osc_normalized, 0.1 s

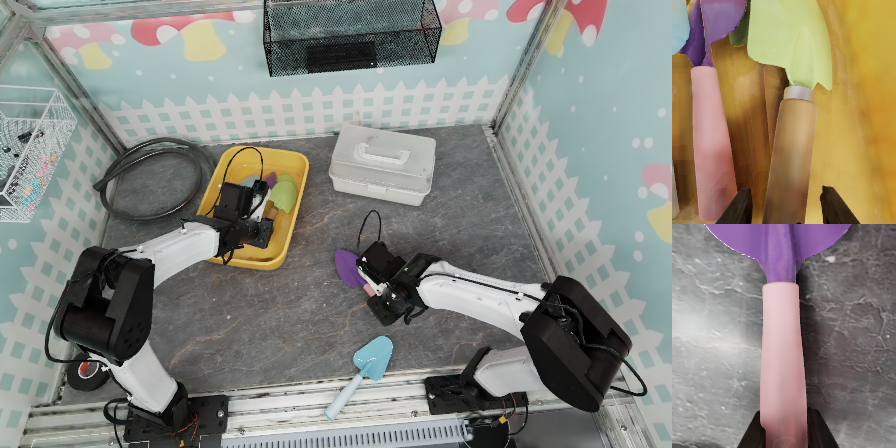R 184 -148 25, 14 7 -99, 52 -85 1, 24. L 407 136 44, 51 -21 -84, -38 -93 0, 40. Camera -82 -26 845, 52 -2 -85, -8 -100 -2

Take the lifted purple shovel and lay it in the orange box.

[0.003, 0.003, 0.076, 0.017, -0.001, -0.019, 1.00, -0.017, 0.002, 0.069, -0.011, -0.003, 0.005, 0.09]
